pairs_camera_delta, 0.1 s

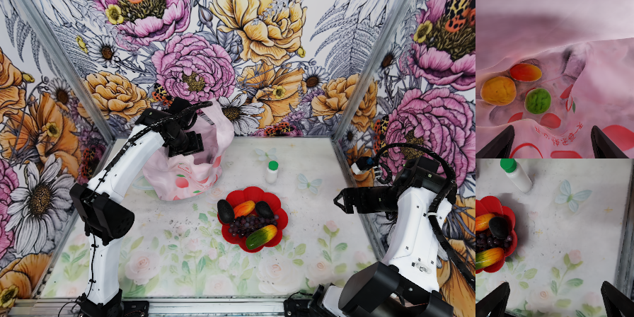R 337 123 649, -25 19 95, 97 -2 25, 94. L -175 -24 783, 7 27 96, 97 -26 0, 79. Camera 797, 0 -64 -76

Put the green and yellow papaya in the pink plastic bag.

R: position x=+0 y=+0 z=+0 rotation rx=+0.1 ry=-0.1 rz=+0.0 | L: position x=+47 y=-38 z=-78 rotation rx=+12.1 ry=+16.5 rz=+6.0 grip=-9
